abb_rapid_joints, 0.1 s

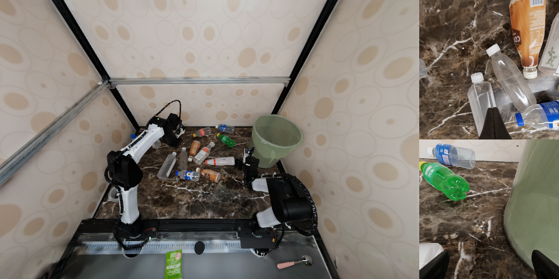R joints 5 90 23 39 12 0, 382 -303 70, 88 -12 -47, -9 -99 9, 95. L joints -21 121 117 -74 -4 8, 427 151 157, 22 -1 -98, -47 -88 -9, 0. Camera -59 -59 799, 64 -1 -77, -1 -100 1
T_ROB_R: MoveAbsJ [5.3,89.8,22.7,38.9,11.7,0.1], vmax, fine, tool0;
T_ROB_R: g_MoveTo 94.8;
T_ROB_L: MoveAbsJ [-20.5,121.1,116.8,-73.8,-3.9,7.7], vmax, fine, tool0;
T_ROB_L: g_MoveTo 0.0;

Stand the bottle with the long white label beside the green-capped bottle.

T_ROB_L: MoveAbsJ [-19.8,119.1,114.3,-73.6,-2.9,6.4], vmax, fine, tool0;
T_ROB_L: g_MoveTo 40.0;
